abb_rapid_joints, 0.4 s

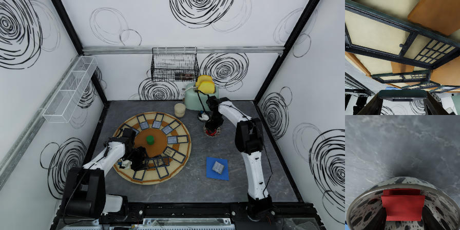R joints 16 138 119 -72 -1 -30, 450 -184 46, -1 0 -100, 70 -71 0, 51. L joints -8 79 44 -50 28 -106, 218 202 82, 4 -48 -88, 99 14 -3, 53. Camera -123 66 885, 64 0 -77, 0 -100 0
T_ROB_R: MoveAbsJ [15.6,137.6,118.9,-71.9,-0.7,-29.6], vmax, fine, tool0;
T_ROB_R: g_MoveTo 50.6;
T_ROB_L: MoveAbsJ [-8.1,78.9,44.3,-50.1,27.8,-106.2], vmax, fine, tool0;
T_ROB_L: g_MoveTo 53.3;

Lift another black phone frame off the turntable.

T_ROB_R: MoveAbsJ [15.6,137.6,118.9,-71.9,-0.7,-29.8], vmax, fine, tool0;
T_ROB_R: g_MoveTo 46.0;
T_ROB_L: MoveAbsJ [-21.4,84.6,50.9,-47.7,26.8,-109.8], vmax, fine, tool0;
T_ROB_L: g_MoveTo 42.5;
